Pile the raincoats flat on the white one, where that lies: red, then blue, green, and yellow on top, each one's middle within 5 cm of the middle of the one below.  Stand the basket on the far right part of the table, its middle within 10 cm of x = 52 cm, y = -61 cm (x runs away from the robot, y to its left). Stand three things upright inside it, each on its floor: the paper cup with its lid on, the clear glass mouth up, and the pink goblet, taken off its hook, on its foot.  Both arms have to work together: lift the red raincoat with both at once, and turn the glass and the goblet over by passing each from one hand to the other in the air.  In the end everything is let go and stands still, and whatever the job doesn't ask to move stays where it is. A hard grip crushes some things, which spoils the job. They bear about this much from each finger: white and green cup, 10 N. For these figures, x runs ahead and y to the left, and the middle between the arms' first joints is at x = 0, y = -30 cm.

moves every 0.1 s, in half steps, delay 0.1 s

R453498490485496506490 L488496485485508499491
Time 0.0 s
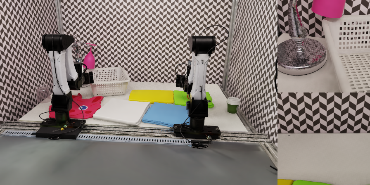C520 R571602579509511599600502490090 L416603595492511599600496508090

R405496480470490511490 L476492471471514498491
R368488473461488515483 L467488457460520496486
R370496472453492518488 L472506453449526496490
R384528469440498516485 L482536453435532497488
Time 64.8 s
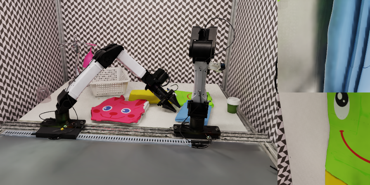C520 R587594573507573568491569428027 L552633537573560467556420477033

L491474504492502484506
L492476501495500491500
L493476498496500495500
L495478498
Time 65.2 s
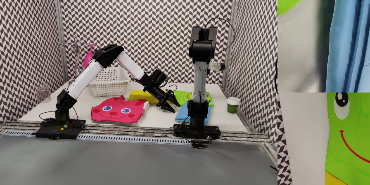C520 R587594573507573568491569428027 L552633538576555466551417478038

L494478496
L494478496
L494478496
L499478498
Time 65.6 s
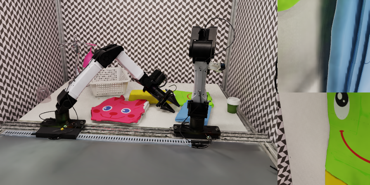C520 R587594573507573568491569428027 L551633538576555465551417479039

L502480499
L501486497
L502494499
L500498500
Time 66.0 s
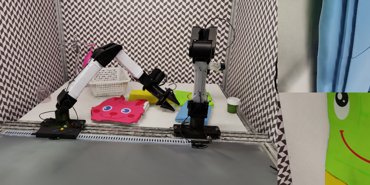C520 R587594573507573568491569428027 L551630537577554465550416480039

hold
hold
hold
hold
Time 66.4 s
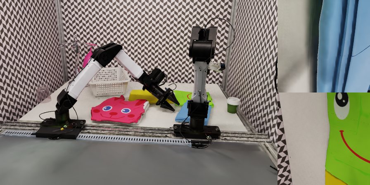C520 R587594573507573568491569428027 L551630537576554465550416480039

L509504496497502493500
L516510492495506487500
L523514487494508483500
L526524484494508485500
L528534483495506493500
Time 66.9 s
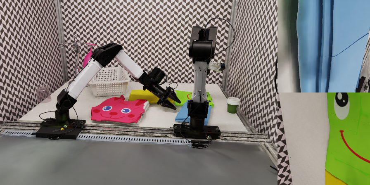C520 R587594573507573568491569428027 L553627537579548462543412480039

L528538483
L532530484
L534526476
L526530477
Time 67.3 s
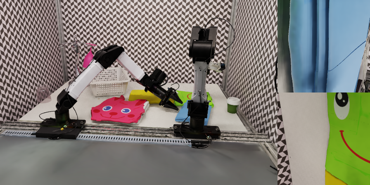C520 R587594573507573568491569428027 L557627536580546461541411481039

L516538481
L508538488499500503493
L508532488499500503493
L508530488501500502485
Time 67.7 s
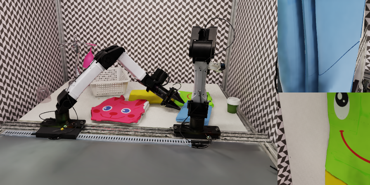C520 R587594573507573568491569428027 L558627535580545460542411482033

L508526488501500502489
L508526488501500502472
L508526488501500502477
L508526488501502502492
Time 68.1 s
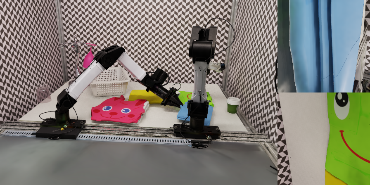C520 R587594573507573568491569428027 L558627535580545460542411482009

L508526488501502502492
L508526488501502502492
L509514490
L507498491
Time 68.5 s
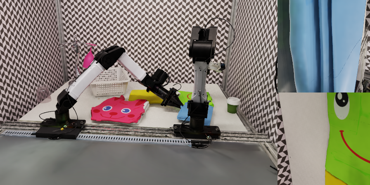C520 R587594573507573568491569428027 L558629535579546460542411482009

L504478494
L503464497
L501468497
L502468499
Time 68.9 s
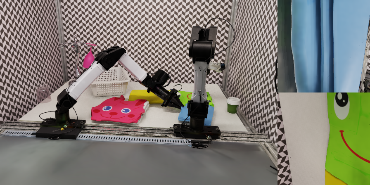C520 R587594573507573568491569428027 L558629534579547460543412482008

L502468499
L502468499
L502468499
L502468499
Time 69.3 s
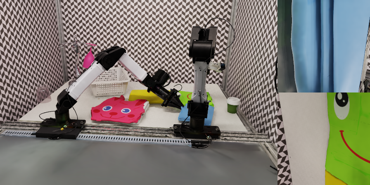C520 R587594573507573568491569428027 L558629534578547460544412482009

L502470499
L502472499
L504480499
L502490499
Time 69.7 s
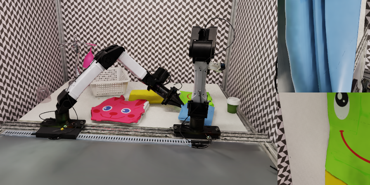C520 R587594573507573568491569428027 L558625534579547460543412482009

hold
hold
hold
L478500504503498503492
L457498506505496507492
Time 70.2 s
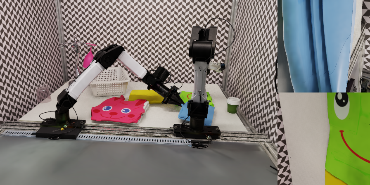C520 R587594573507573568491569428027 L559625534579546460543411482009

L437496509506494511492
L427500515506492515492
L423508516506492517492
L419518522505490519492
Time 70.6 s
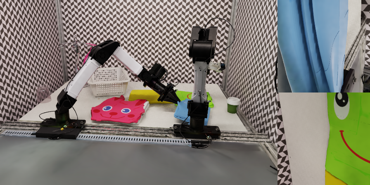C520 R587594573507573568491569428027 L552620532578549462545413479009

L417522523505490519492
L416522521505492519492
L418518520505492519492
L421516517505492519492
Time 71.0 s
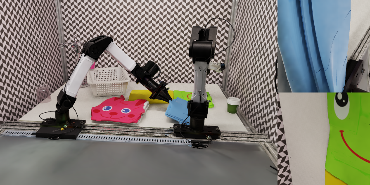C520 R587594573507573568491569428027 L540619534576556466551417478009

L422514515505492519492
L421516511505494518492
L421516511503494518492
L420518509503494518492
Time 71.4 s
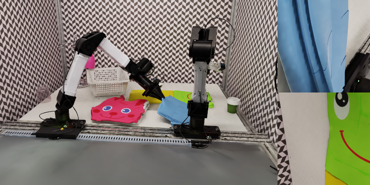C520 R587594573507573568491569428027 L530616535574560470555420477009

L422516508501496521492
L421516506501496521492
L440520506500496517492
L439524504500496517492
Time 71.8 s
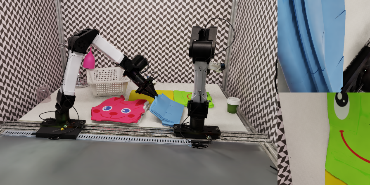C520 R587594573507573568491569428027 L522614535572564472559423476009

L443526502499496515492
L441524503499496515492
L455522504499496513492
L459522505499498513492
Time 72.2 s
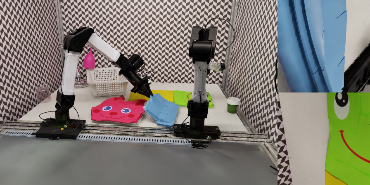C520 R587594573507573568491569428027 L517613535570566473562425476009

L461524504499498513492
L459524505499496513492
L458520503498496511492
L458520503498496511492
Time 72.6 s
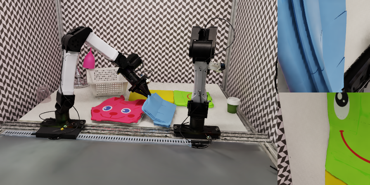C520 R587594573507573568491569428027 L514613535569568474563427475009

L459520505498496511492
L465524505498496511492
L472526504498498511492
L475526503497498510492
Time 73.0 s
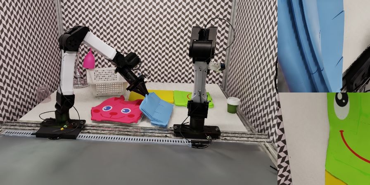C520 R587594573507573568491569428027 L512612535568569475564427475009

L478526504497498510492
L478526504497498510492
L480524503497498508492
L482524503497498508492
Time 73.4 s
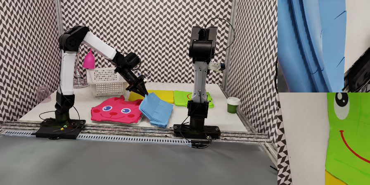C520 R587594573507573568491569428027 L510613536567570475565428475009

L487518501498498505492
L493512498
L497508497
L499506498
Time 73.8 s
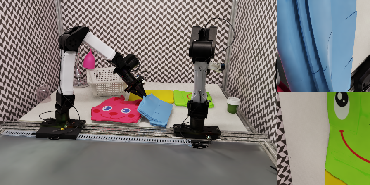C520 R587594573507573568491569428027 L509615536566571475567430476009

L501504497
L501504497
L501502497
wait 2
R468514478497480499495 L489502500
R439526457495460498495 L477502500
R412532437494444496494 L468502501
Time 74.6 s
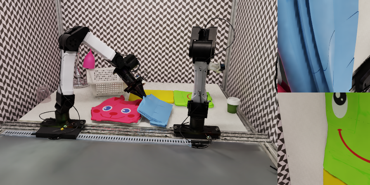C520 R584597570503574567495567426023 L507616536565572475568430477009

R401524431495434493494 L465492503
R390520430497428493494 L479476501503500497492
R387524427495426493494 L491470499503500497492
R387524423493426494494 L504468499504498499492
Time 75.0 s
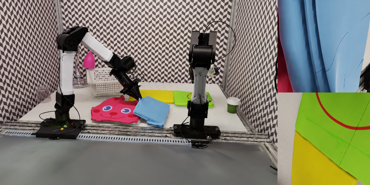C520 R570601560485576563519565427015 L503617536564572475569431478009

R389522420493428494495 L508472499503496503492
R390522420492428495495 L513470501504492505492
R393524416492428495500 L518464502506492504492
R398532417492430495495 L518466502506492500492
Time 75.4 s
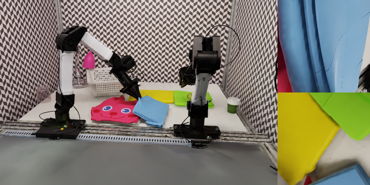C520 R553605549466578552546562436005 L503617536562575476572434479009

R402538415492430495500 L512468504506494498492
R407548418492430497500 L511472507505496496492
R413554422492432497500 L511474507505496496492
R421558432494436496500 L511474507505496496492
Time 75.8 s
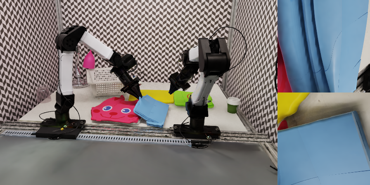C520 R538612537453582533568558454000 L503616535562575477572434479009

R426558440495442498500 L511474507505496496492
R446548465500458500500 L511476507505498496492
R459538483505472502500 L509480507
R475530501508484503500 L505490507
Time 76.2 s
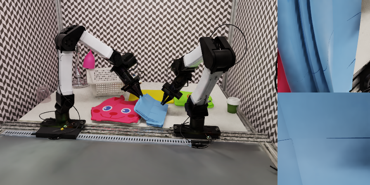C520 R529622528449584516578554468000 L505613536563575479572434479009

R479528506508490503500 L501496504
R482526509506494504500
R481526507506494504500
R482526509505496502500
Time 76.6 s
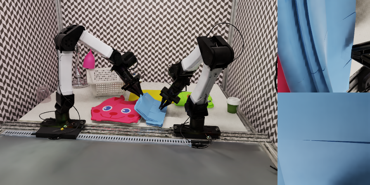C520 R527627528448584515579554471000 L505613536563575479572434479009

R482528509505498502500
R486518508
R500500500500500500500 L500500500
R500500500 L500500500
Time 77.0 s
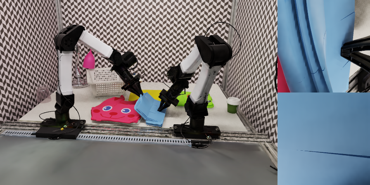C520 R525630529447583516579556474000 L505613536563575479572434479009

R503502497
R502502495
R500502496
R500502494
R500502494
R502500495
R503500497
R502502495
R500502496
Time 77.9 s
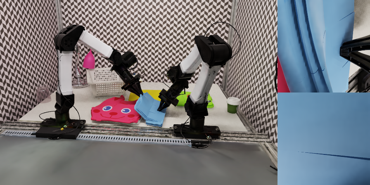C520 R525630529447583515579555473000 L505613536563575479572434479009

R500502496
hold
L498504501497498493492
L496508501496496484492
L493512498494494479492
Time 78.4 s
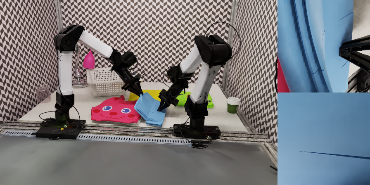C520 R525630529447584515579555473000 L505613536565573480570432479009

L492514501490492474492
L496510501487492473492
L500506500489492470492
L504498500491496478514
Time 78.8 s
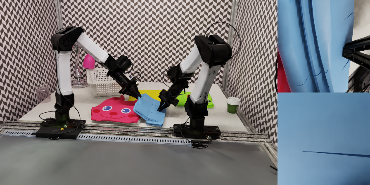C520 R525630529447584515579555473000 L502616536573565480563424484009

L507492502494498483514
L509490501496498489511
L503496497493500494500
L497502493493500498500
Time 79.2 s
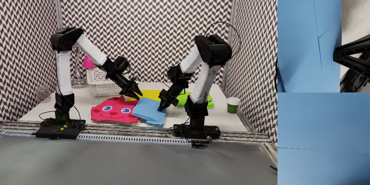C520 R525630529447584515579555473000 L504615537578560481558420484021

L495506491492500501500
L487510494492500501513
L481510496494500502513
L480508499496500501507
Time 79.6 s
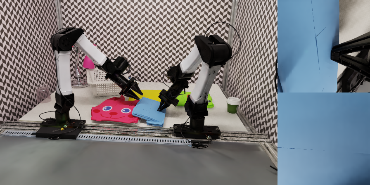C520 R525630529447584515579555473000 L503615537578559480558419487033

L481504501498500501513
L480504499500502500513
L480506499501502502507
L485506495
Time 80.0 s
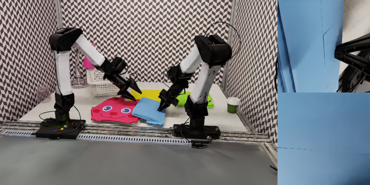C520 R525630529447584515579555473000 L500615538579558481557419488045

L489506493
L491508493
L491510493
L493510494
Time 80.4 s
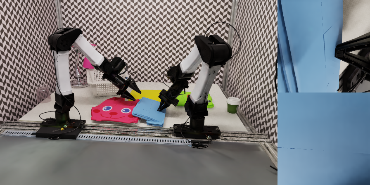C520 R525630529447584515579555473000 L500615538579558481557419487045

L493510492
L493508494
L494506496
L497502499
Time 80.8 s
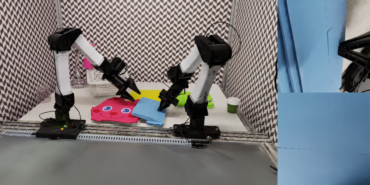C520 R525630529447584515579555473000 L499616537578559480558419487045

hold
hold
hold
hold
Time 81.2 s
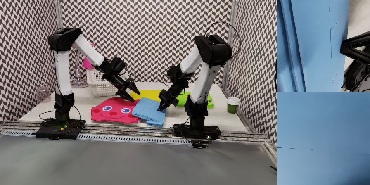C520 R525630529447584515579555473000 L499616537578560479558420487045

L494514502499496496500
R502502499 L488528502499490492500
L485538501498488490500
R500504500 L493532505500488489500
L511516513502490489500
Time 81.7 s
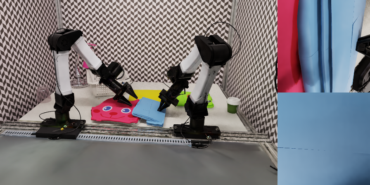C520 R525630529447584515579555473000 L495622535579558481558419491045

L520512514503494490500
L525510510502496493500
L527510503
L528506500
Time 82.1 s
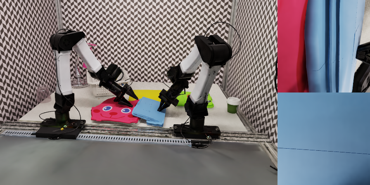C520 R525630529447584515579555473000 L497623537581556484555417491045

L533506496
L532506501
L532504505
L531502508503494501500
